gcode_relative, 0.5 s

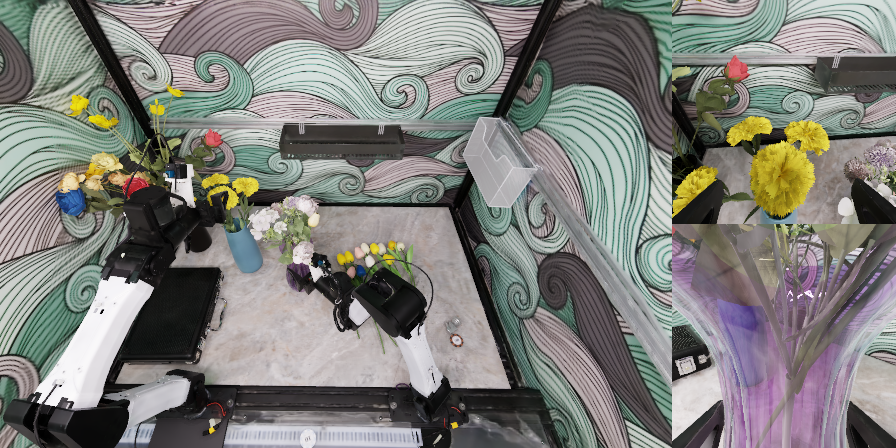R 369 55 126, 67 74 4, 74 -67 1, 80. L 378 257 410, 97 -10 -23, -10 -99 3, 87. Camera -128 -65 886, 66 1 -75, 1 -100 0

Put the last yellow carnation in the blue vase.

T1 G91 G1 X0.0 Y0.0 Z0.0 A0.0 B0.0 C0.0 S60.2
T2 G91 G1 X-47.3 Y3.8 Z0.0 A0.0 B-2.3 C-0.8 S92.2
